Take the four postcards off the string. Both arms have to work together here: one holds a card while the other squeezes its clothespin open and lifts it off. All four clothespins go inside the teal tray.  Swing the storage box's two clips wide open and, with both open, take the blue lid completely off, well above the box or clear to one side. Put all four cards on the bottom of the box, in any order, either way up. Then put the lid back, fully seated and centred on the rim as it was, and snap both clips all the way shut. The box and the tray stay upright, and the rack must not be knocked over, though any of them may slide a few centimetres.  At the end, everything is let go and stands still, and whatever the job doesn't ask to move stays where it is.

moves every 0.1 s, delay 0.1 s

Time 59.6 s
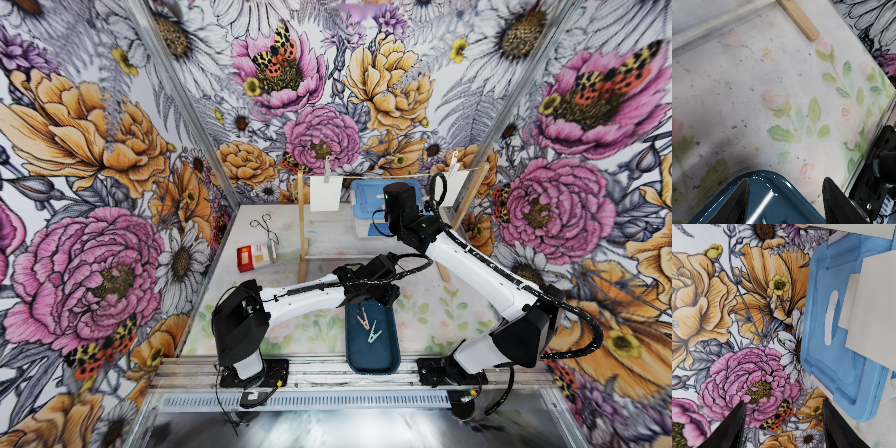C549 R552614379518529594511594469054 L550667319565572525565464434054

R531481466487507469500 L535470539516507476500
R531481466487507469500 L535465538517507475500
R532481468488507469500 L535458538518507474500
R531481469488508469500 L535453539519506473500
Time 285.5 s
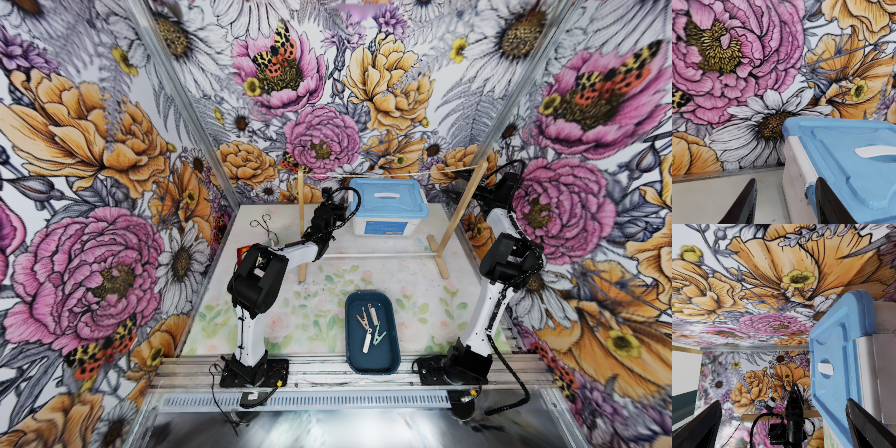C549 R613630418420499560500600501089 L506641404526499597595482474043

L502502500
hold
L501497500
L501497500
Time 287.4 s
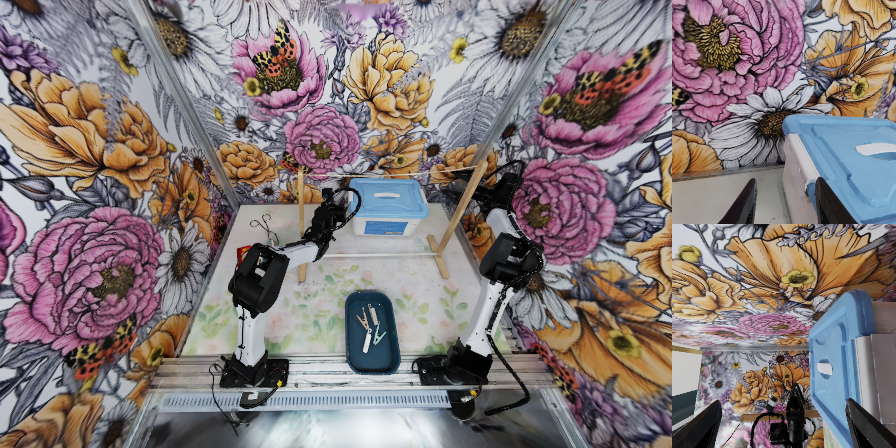C549 R613630418420499560500600501089 L506642404526500596595482474043

done
